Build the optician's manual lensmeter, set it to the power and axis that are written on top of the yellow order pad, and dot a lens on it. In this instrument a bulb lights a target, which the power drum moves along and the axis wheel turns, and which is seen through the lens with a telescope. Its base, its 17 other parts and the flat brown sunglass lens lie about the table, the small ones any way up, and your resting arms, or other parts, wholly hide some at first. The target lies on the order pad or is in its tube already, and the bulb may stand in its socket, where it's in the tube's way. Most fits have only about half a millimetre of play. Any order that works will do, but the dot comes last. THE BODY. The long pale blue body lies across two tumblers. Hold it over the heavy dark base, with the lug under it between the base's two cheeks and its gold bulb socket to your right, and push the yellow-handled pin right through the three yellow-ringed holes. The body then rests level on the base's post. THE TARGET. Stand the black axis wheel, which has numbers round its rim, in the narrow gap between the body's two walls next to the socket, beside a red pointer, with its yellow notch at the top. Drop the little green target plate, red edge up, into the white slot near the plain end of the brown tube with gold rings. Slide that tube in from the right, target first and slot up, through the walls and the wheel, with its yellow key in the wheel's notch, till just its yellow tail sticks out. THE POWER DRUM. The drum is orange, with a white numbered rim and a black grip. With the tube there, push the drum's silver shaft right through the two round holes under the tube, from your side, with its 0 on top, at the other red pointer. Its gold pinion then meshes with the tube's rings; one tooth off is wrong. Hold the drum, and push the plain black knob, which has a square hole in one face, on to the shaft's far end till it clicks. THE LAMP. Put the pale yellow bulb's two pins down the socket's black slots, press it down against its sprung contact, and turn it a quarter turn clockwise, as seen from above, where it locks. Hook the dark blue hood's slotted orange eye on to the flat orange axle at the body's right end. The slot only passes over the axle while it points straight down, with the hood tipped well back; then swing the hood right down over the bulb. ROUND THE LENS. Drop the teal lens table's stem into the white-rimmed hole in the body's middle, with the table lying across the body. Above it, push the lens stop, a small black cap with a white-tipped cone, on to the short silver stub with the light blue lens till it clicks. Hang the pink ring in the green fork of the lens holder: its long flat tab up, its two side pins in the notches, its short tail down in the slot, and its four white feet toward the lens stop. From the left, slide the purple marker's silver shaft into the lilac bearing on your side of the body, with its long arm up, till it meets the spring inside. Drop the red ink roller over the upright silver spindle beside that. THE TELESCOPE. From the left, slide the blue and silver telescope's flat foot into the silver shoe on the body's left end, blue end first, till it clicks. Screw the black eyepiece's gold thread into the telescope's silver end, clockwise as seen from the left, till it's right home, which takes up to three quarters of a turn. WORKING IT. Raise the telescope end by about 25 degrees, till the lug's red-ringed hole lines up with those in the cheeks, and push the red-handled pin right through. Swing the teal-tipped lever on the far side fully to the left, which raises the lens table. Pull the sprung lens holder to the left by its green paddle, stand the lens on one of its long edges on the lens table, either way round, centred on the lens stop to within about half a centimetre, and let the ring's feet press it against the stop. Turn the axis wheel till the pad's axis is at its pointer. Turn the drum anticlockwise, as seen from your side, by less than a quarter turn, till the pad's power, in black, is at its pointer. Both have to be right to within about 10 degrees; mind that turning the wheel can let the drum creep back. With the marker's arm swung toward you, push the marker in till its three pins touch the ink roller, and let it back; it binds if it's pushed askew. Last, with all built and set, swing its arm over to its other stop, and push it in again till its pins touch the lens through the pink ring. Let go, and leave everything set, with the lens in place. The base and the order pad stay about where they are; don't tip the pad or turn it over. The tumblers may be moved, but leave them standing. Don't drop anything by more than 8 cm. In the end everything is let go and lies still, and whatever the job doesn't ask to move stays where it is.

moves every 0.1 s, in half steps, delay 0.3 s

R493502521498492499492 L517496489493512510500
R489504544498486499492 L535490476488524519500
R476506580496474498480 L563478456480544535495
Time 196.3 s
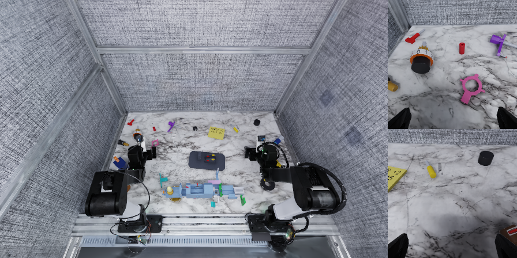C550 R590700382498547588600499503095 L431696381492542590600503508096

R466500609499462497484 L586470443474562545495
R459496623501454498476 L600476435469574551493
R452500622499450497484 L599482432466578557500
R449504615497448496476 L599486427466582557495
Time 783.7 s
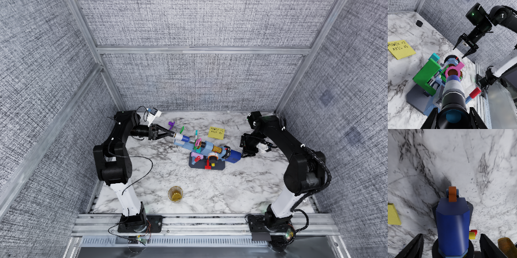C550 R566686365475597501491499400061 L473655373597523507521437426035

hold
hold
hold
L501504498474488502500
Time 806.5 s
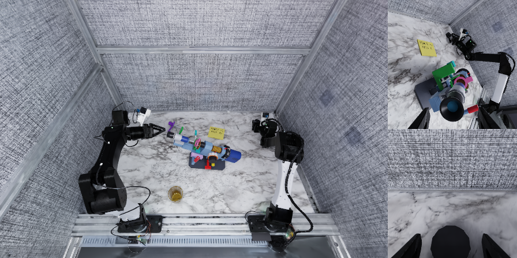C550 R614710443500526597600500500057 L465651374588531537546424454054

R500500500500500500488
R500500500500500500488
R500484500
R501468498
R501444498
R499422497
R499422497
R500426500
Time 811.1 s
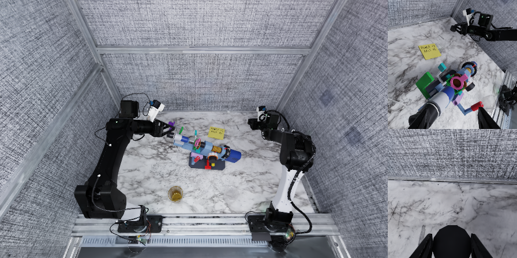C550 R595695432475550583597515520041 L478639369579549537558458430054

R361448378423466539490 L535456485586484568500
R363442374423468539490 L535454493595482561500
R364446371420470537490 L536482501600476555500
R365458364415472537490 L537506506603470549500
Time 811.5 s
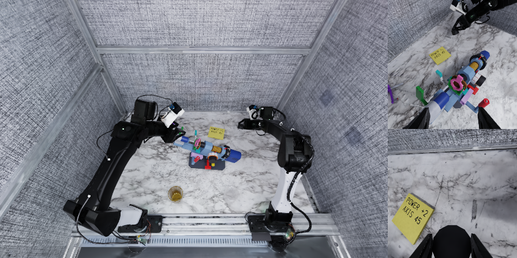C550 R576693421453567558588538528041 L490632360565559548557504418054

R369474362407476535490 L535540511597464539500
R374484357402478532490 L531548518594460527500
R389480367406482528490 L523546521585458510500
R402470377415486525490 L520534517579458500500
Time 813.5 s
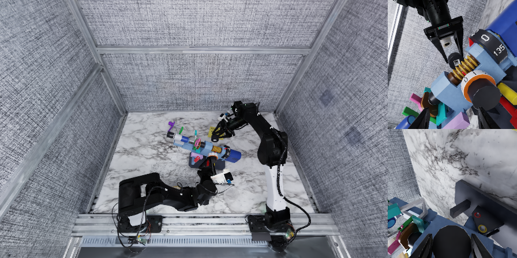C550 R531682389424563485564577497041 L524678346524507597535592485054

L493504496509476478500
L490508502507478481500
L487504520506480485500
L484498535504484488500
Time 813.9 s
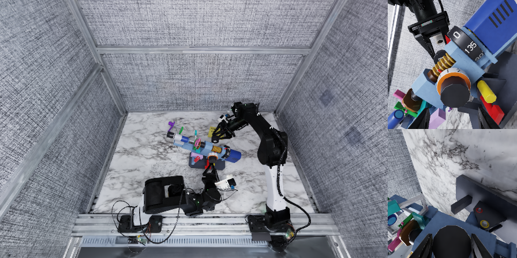C550 R531682387424562482564577494041 L527687344518503598534593491054

L483490527504486488500
L481490519503488490500
L485496503502492492500
L485496499501494494500
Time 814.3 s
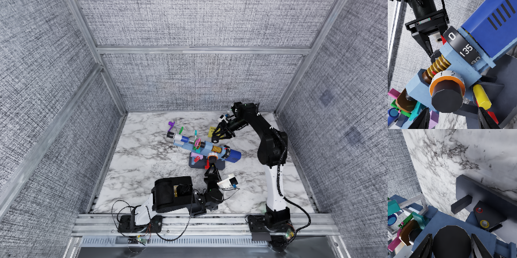C550 R531682387424562482564577494041 L529689347513500599538593495054

L486496497502494492500
L486496497502494492500
L486498497501494494500
L488500498499494497500
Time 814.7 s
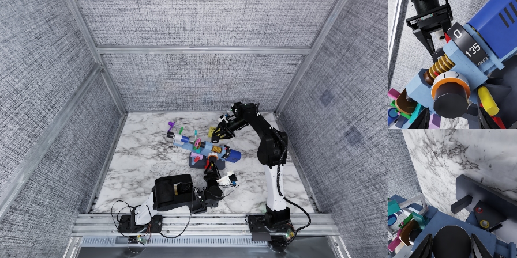C550 R531682387424562482564577494041 L528689349511499599539592496054

L489502499
L491504500
L494504499
L496502498
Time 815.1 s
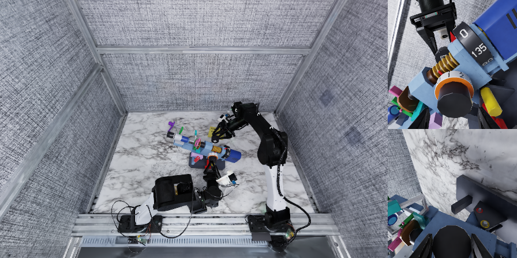C550 R531682387424562482564577495041 L527688349510498600542591498054

hold
hold
hold
hold
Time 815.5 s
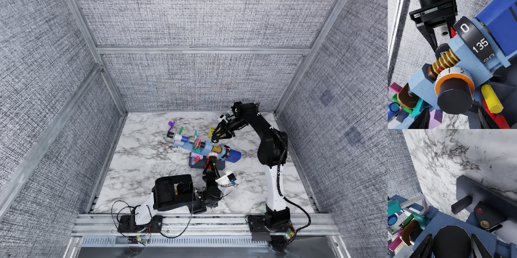C550 R531682387424562482564577495041 L526688349508498600542591498054

hold
L502496501
L502496501
L500494500
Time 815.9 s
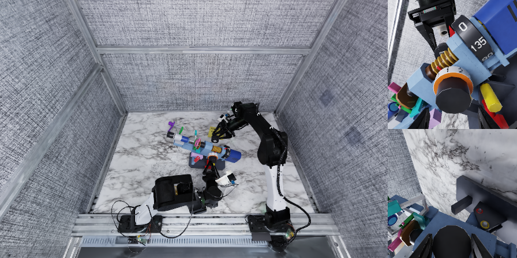C550 R531682388424562483564577495041 L526689349508499600541591498054

L502494510501500494500
L502492517501500489500
L503492515501500489500
L506492519500502487500
L509492521501502485500
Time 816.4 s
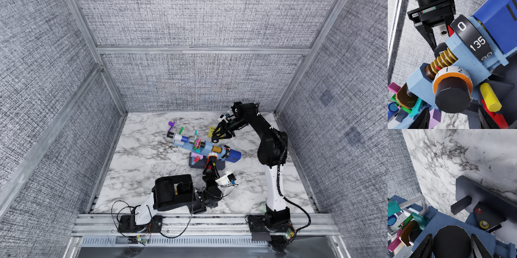C550 R531682388424562483564577495041 L526689349508499600541591497054

L511492522501502485500
L515490524501502485500
L515492524502504483500
L515496524501504485500
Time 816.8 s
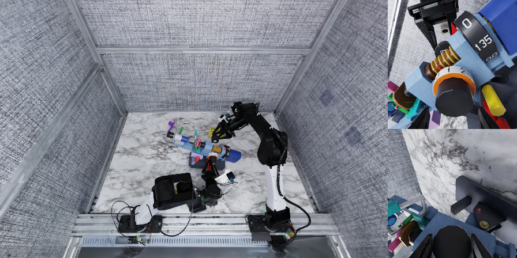C550 R531682388424562483564577495041 L525689351507499600545590498054

L513498518499504488500
L513500514500502491500
L511500510501502494500
L511500508
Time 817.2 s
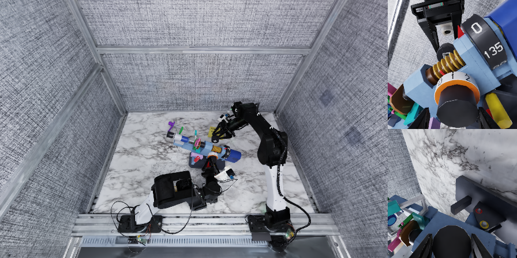C550 R531682388424562483564577495041 L526688354508499600550587497054

L510500507
L510500507
L508500506
L506502505
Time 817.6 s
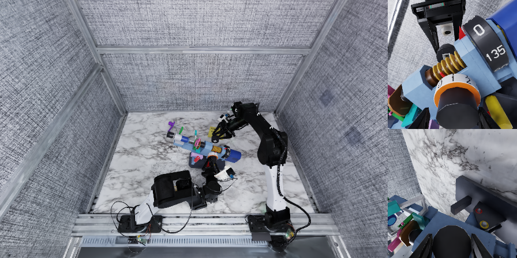C550 R531682388424562483564577495041 L526688354508499600551586497054

L504504502
L501504498
hold
hold
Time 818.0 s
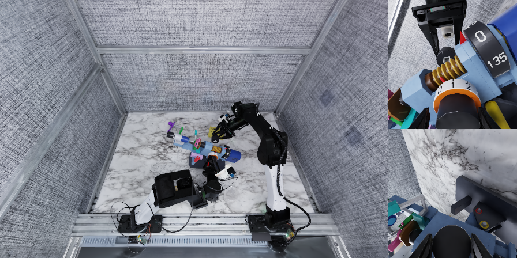C550 R531682388424562483564577495041 L527687355509498600552585497054

hold
hold
hold
L499502497499500502474
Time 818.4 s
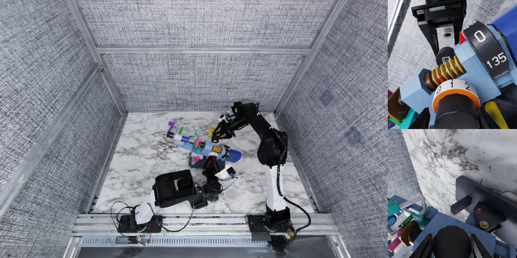C550 R531682388424562483564577495041 L527688355509498600553585497054

L498502499499500502474
L497500501500498500485
L496500500500498500485
L496500500500498500485
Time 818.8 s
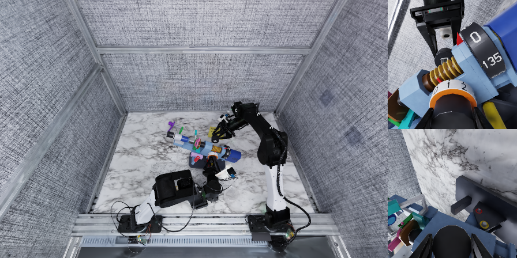C550 R531682388424562483564577495041 L528688355510498600552585497043

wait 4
R497504501 L497500501498500478490
R495508502502500501490 L497498501495500457490
R494512503 L498498499495500441490
R493516501 L498500499494502434490
R493520496 L498500499492502428490
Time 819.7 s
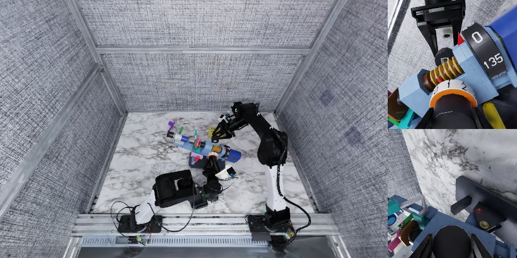C550 R531682388424562483564577495041 L528688355510498600556583496043

R495524493 L497500501493502427490
R495526493 L498500499492502424490
R495524493 L498500499492502424490
R494522495 L500500500492502424490
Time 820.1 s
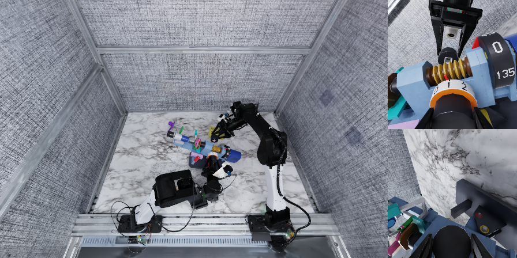C550 R530683389423562484564577497041 L528688355509498600578562494043

R494520495 L500500500492502424490
R495520493 L500500500495502445490
R496522491496498498490 L500500500497502467490
R496518491 L502500501498502486490
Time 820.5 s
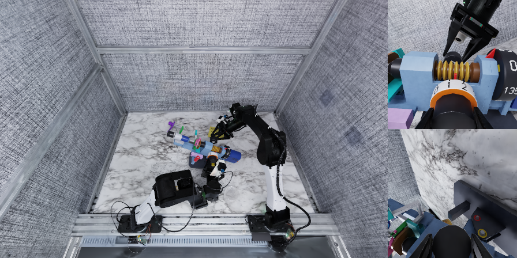C550 R530685389424562484564577496041 L527687355509498600595529492043

R497512492 L503500499499502493490
R499512493
R501512494
R501512494
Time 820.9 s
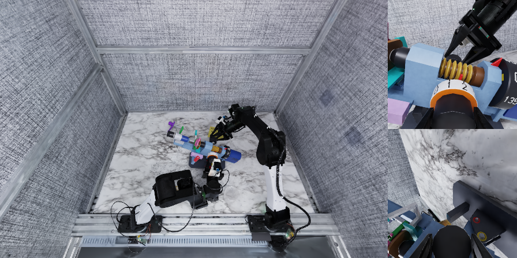C550 R529687388424562483564577496041 L527687355508498600599512492043

R501510494
R501512494
R503508495
R502506496
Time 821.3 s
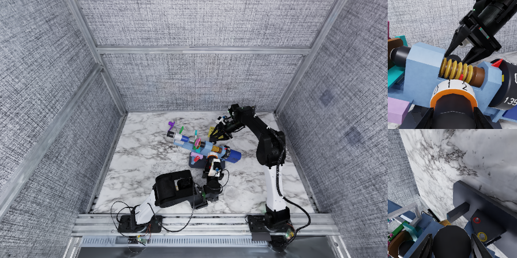C550 R529687388424562483564577496041 L527687355508498600599510492043

R501502498
hold
hold
hold
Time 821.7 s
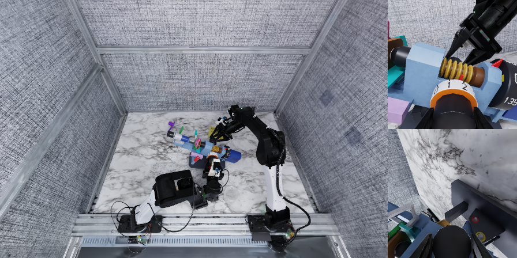C550 R529688387424563482564576495041 L527687355508498600599510492043

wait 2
R499498497
hold
R500498496500502500490
R499496497
R499492497
R498484499
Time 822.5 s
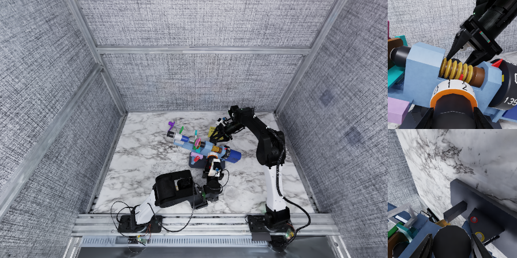C550 R529689387424563482565576495041 L527687355508498600599510492043

R498480499
R499480497503502499490
R499478497
R500478496
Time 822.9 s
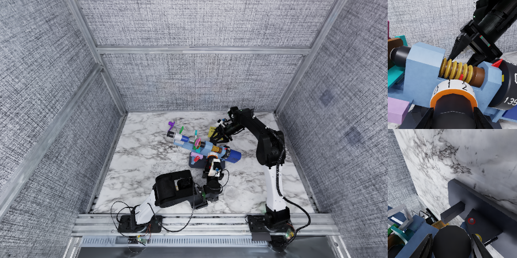C550 R529691387425563481565576494041 L527687355508498600599510492043

R500476496
R500474496
R500470496
R500470496
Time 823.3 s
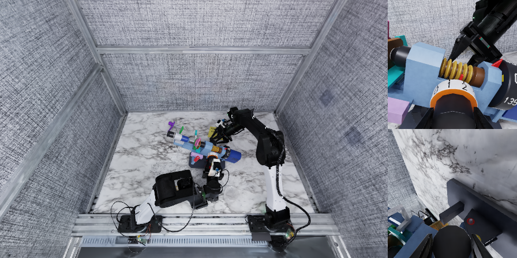C550 R529692386425563481565576494041 L527687355508498600599510492043

R499468493
R499466493
R499464493
R499464493
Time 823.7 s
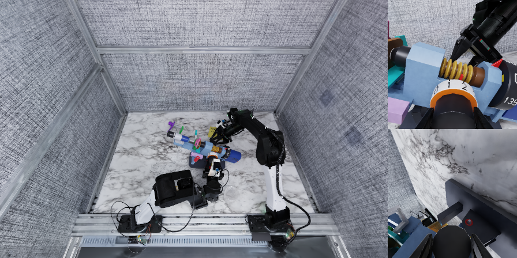C550 R529693386425563481565576494041 L527687355508498600599510492043

R499464493
R499466493
R497476492
R499490493
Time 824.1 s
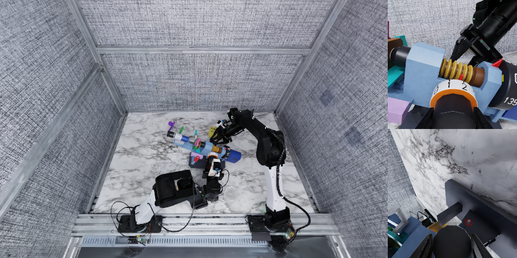C550 R529692386425564482566575495041 L527687355508498600599510492043

R499504497
R499504497
R499504497
R499504497
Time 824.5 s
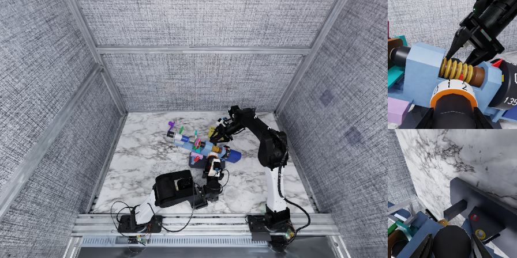C550 R529688386425564484566575496041 L527687355508498600599510492043

R498504499
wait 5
R498504499
R497502496
R498504495
R499502493497498501490
R498500495
R498498495
R498498495500498500490
R498498495
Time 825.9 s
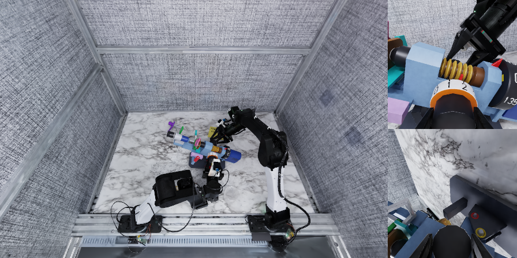C550 R529689384425563482565576494041 L527688355508498600599510492043

hold
hold
hold
hold
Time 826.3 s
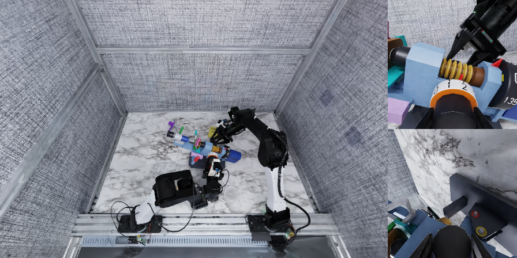C550 R529689384425563481565575493041 L527688355508498600599510492043

R497498496 L499500502
R499498493 L500500504
R498498490 L500500504
R498498487 L502498505
R498498486 L502498505
R497498485 L501498507
R497498485 L503498508
R498496487505498496490 L502498510
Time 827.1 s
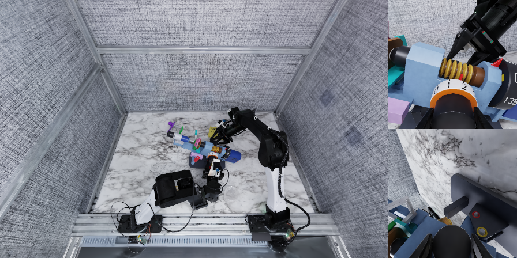C550 R529689383424562481564577493041 L527688355508498600599510492043

R498498490505498496490 L502498510
R497498492503498495490 L502498510
R497498492 L502498510
R498498490 L502498510
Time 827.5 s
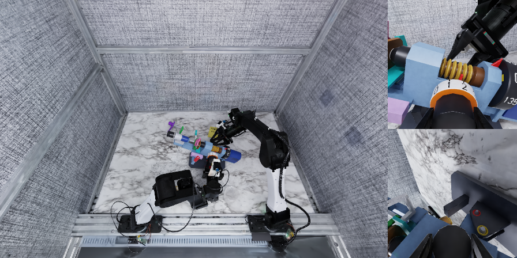C550 R529689382423561481563577493041 L527688355508498600599511492043

R497498492 L502498510
R498498490 L503498508
R498498490 L503498508
R498498490 L503498508
R498498490 L503498508
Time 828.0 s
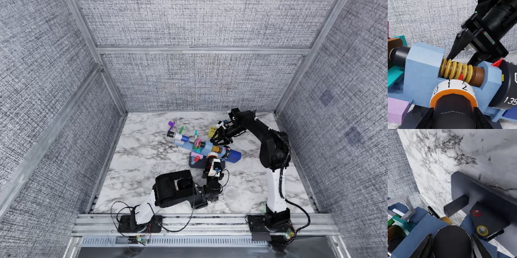C550 R529689382424562482564577494041 L527688355509498600599511492043

R498498490 L503498508
R498500490 L503498508
R498500490 L503498508
R498500490 L503498508
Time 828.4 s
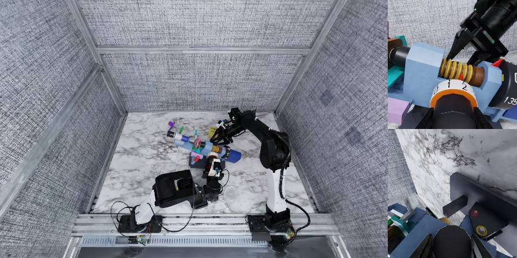C550 R529689382425564483565576496041 L527688355509498600599511492043

R503500499 L502498505
R508500506497502501490 L504498502
R506500505497500501516 L502498501
R506500505497500501515 L503498499
R505500507499500502512
R510500516
R517494515499504502500 L501498498499500493490
